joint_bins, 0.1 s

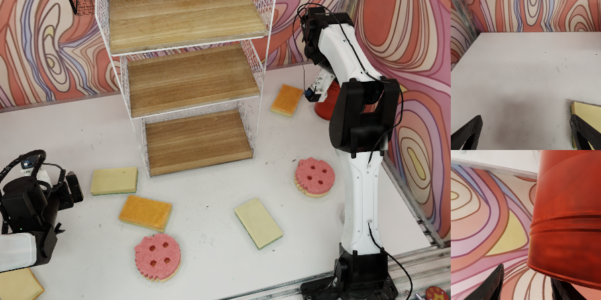R joints -7 136 133 -75 48 -112, 474 -490 181, 4 -76 -65, 99 12 -8, 48. L joints -1 88 21 42 -7 1, 381 315 90, 90 11 -42, 10 -99 -6, 95. Camera -123 -9 789, 58 -12 -81, -22 -98 -1

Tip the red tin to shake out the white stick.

128 127 121 136 128 127 127 128 128 128 128 128 128 255
